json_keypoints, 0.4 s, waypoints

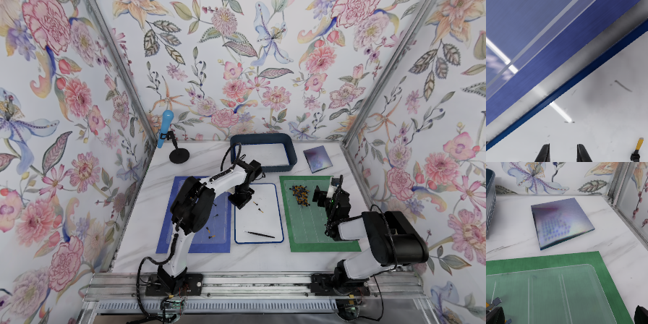R 364 -334 89, 93 -21 -30, -20 -98 9, 94. L 303 64 48, -6 3 -100, 75 -66 -6, 20. Camera -138 65 873, 64 -1 -76, 0 -100 1
{"right": {"points": [252.2, -308.2, 125.0, 375.0, -278.5, 84.2, 352.6, -389.6, 94.5]}, "left": {"points": [310.0, 60.8, 168.1, 317.8, 51.4, 47.1, 287.9, 77.5, 49.6]}}

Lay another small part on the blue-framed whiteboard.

{"right": {"points": [252.2, -308.2, 125.1, 375.1, -278.5, 84.3, 352.7, -389.6, 94.6]}, "left": {"points": [322.3, 165.4, 177.8, 336.6, 150.6, 57.8, 306.4, 178.3, 57.8]}}
